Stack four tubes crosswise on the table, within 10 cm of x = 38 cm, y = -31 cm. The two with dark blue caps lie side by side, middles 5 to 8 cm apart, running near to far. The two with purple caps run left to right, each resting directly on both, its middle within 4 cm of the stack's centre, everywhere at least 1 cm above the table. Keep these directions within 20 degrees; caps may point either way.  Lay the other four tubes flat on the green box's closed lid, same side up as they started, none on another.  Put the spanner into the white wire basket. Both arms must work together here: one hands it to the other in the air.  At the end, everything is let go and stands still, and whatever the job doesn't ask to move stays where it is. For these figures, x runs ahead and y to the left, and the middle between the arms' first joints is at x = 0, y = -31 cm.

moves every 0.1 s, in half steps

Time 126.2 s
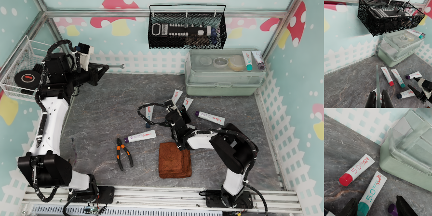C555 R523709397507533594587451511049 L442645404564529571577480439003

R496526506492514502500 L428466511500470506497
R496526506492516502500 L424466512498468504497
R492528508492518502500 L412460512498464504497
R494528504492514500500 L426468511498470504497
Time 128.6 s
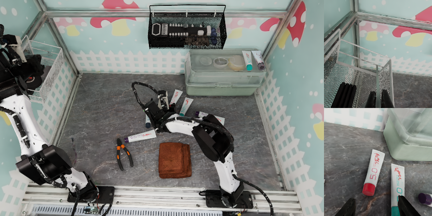C555 R511715405526547584596475485054 L379634404500532595599487504003

R500540508490520500500 L451552518476488507497
R504538504490518496500 L465540518478492505497
R510544506490518496500 L467560520466494504497
R512546507488518497500 L471574515458496500497
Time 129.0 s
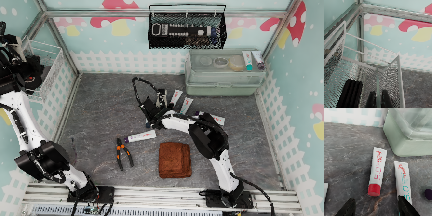C555 R509716407529550581596479479054 L377637405499540592599488507003

R512542509490518496500 L473568515462496502497
R514544509490518498500 L476558509470496501497
R519546511490518498500 L480550503478496501497
R521546513488516499500 L482534505486496503497
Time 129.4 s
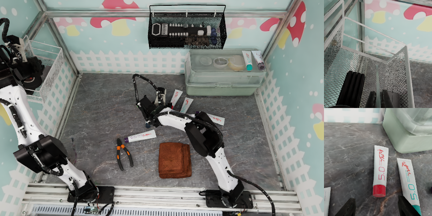C555 R508718410532553579595483473054 L376641405499550587599488508003

R525548511488516499500 L480526511490496504521
R524546509488514497500 L479524513492496504521
R522546507488512497500 L479524513492496504515
R520546507490512496500 L480524511494496502500
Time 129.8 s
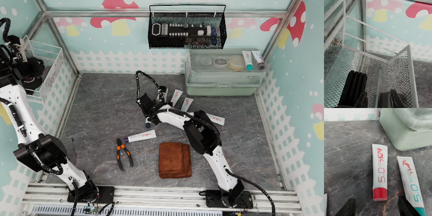C555 R509720412534555576594485468054 L374643406498551586599489509023

R522544507490510496500 L486520507494496502500
R520540503490508494500 L492510502
R518536501490506492500 L498504500
R514534499492504492500
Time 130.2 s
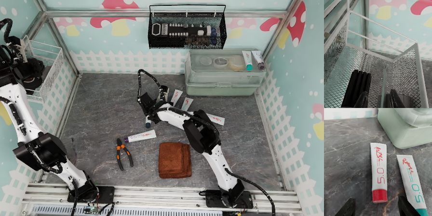C555 R510722413535557574593487466054 L373644406496553585599491510023

R514534499492504492500
R514534497492504490500
R516534497492504490500
R514530497494502490500
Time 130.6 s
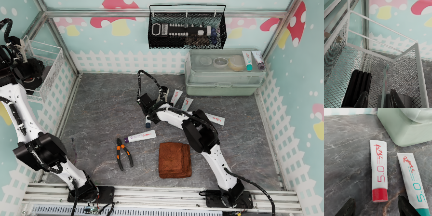C555 R510725413537558573593484466054 L373644406496553585599491510023

R512516497496502494500
R508502500
R504498500
hold
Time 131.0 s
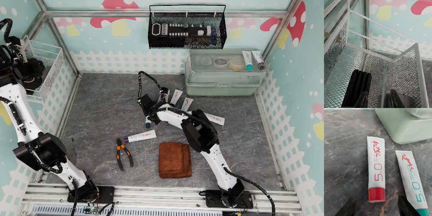C555 R512726413538559572592482465054 L373644406496553585599491510023

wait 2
R513514521
R526528541
R532538553502502500500
R524536541
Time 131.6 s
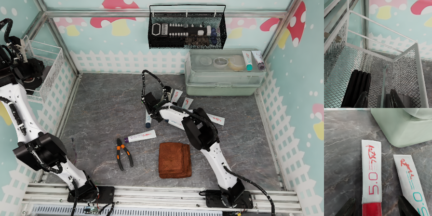C555 R517730417541558570591481462054 L373644406496553585599491510023

R510530536
R498518534502494502500
R494516534502494504500
R494516532500494504500
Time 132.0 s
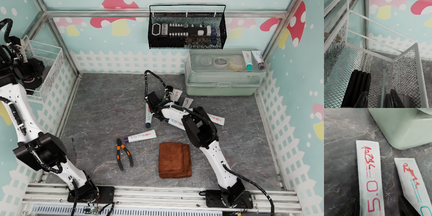C555 R519733421542557570590480462054 L373644406496553585599491510023

R499514530500494504500
R495508524500494504500
R491510518500494504500
R487514515500494504500
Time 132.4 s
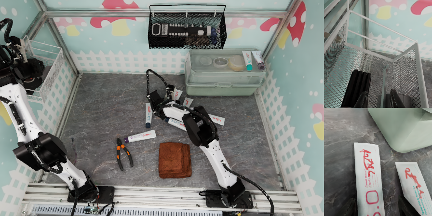C555 R521735424542557570590480462054 L373644406496553585599491510023

R487520513500494506500
R489522513500496506500
R491518512500496506500
R490512510
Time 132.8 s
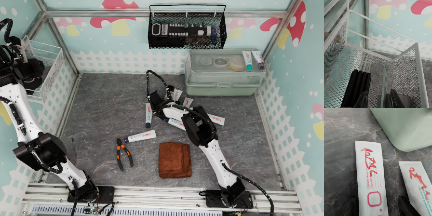C555 R521737425541557571591481462054 L373644406496553585599491510023

R490512508
R490512508
R490512506
R490512506
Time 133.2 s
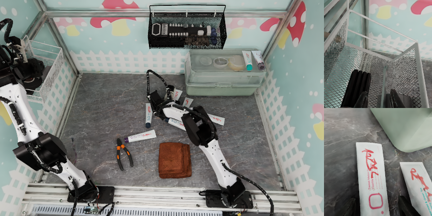C555 R521737425541557571591482462054 L373644406496553585599491510023

R492510504
R494510502
R496510500
R498510498
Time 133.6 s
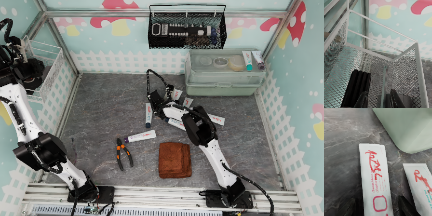C555 R520737426539557572591483463054 L373644406496553585599491510023

R498510496
R500510496
R500510496
R500510496
R500508496
R502508496
R502508496
R502508496
R502508496
R502508496
R502506496
R502506496
R502506496
R502506496
R502506496498500498467
R502506496498500498467
